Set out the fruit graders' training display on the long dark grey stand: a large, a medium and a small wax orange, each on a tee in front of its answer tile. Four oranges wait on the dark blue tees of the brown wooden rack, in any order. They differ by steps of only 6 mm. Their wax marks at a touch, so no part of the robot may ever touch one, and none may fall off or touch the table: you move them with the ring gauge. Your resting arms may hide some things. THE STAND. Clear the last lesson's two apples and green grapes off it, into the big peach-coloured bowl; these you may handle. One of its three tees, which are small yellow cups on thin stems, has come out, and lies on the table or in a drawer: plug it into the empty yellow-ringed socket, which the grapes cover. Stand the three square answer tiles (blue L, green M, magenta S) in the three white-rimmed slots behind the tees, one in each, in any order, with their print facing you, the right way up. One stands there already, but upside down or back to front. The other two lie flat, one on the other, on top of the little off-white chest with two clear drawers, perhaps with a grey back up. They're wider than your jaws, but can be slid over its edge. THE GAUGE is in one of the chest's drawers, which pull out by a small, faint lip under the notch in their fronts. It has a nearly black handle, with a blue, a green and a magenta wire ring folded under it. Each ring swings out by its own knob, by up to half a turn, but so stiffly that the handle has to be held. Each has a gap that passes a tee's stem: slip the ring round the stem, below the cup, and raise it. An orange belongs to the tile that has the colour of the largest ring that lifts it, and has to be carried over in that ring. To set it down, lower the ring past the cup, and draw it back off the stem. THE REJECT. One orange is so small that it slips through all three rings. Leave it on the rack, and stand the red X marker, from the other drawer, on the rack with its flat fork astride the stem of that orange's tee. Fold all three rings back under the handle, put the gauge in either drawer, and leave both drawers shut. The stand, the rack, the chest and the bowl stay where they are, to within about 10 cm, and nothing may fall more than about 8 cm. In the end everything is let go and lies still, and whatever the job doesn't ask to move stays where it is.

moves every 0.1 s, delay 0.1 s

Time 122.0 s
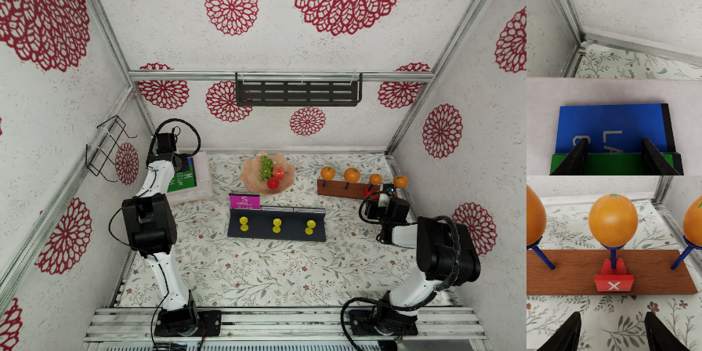C551 R617705386512549586599500486059 L415682416483576563597500525049

L506488495
L506487497
L505487498
L505488499
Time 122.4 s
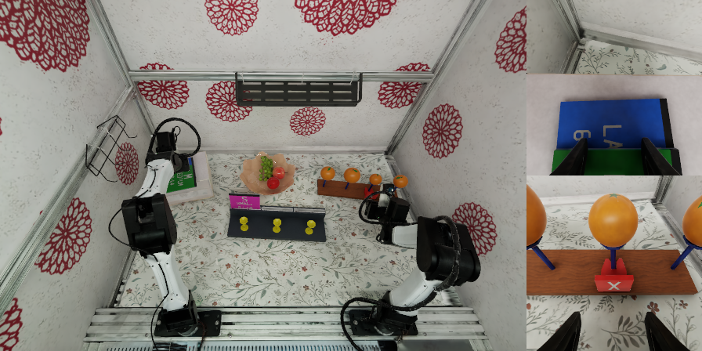C551 R617705386512549586599500486059 L416681415484577562597500525049

L505489499
L505490499
L505490500
L505490500
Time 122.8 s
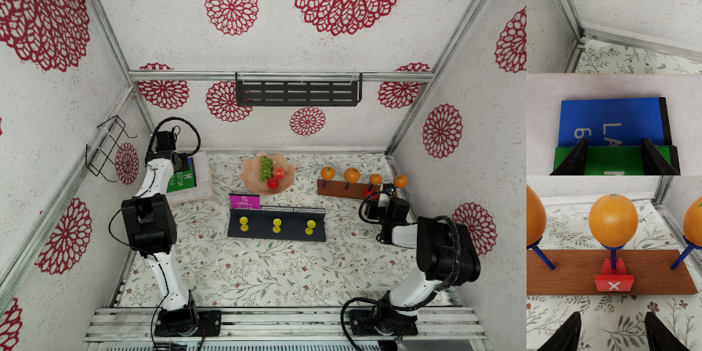C551 R617705386512549586599500486059 L416681414484578561597500525049

L504492500
L502495499
L501495499
L501496500
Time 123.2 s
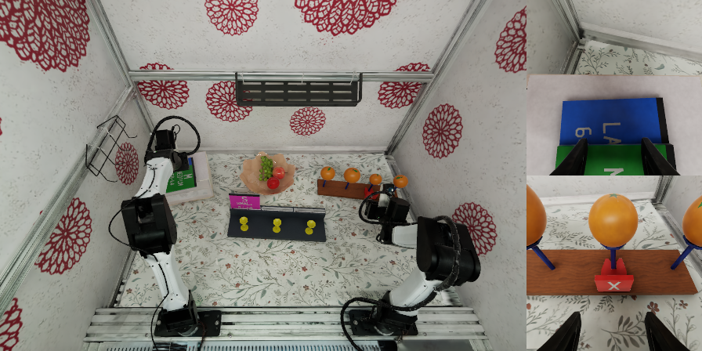C551 R617705386512549586599500486059 L416679414485578561597500524049

L501496500
L501496500
L501498500
hold
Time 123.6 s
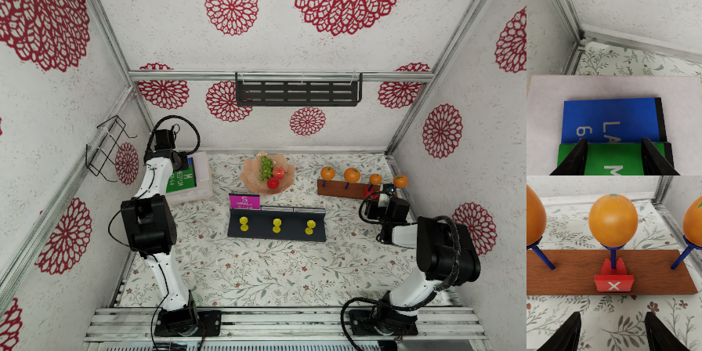C551 R617705386512549586599500486059 L416678414485577561597500524049

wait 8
L500500498
L501498495
L502488489505496496500
L502478484510493493500
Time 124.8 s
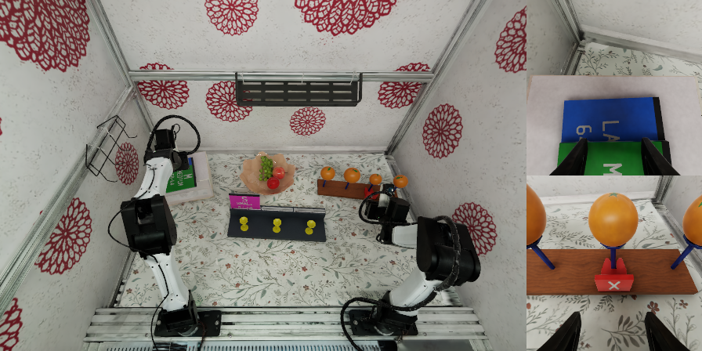C551 R617705385512549586599500486059 L416678414485577562597500524049

L505462477519487485500
L505450475528483479500
L506449469534478472500
L504452466538475468500
